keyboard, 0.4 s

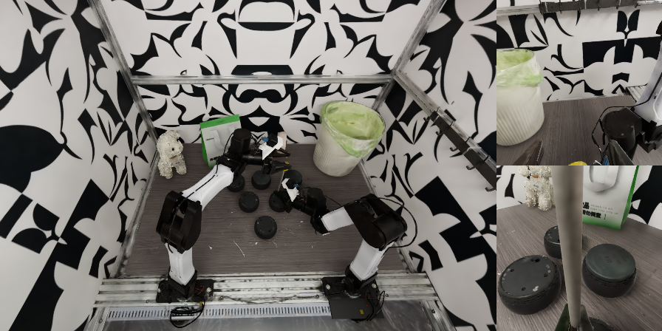R 145 799 491, -77 24 60, 61 0 79, 5. L 153 575 488, 100 8 -4, -4 8 -100, 54. Camera 898, 2 78 63, 100 -2 0

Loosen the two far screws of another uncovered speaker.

R> d1 f1 s1 x5 L> r1 w1
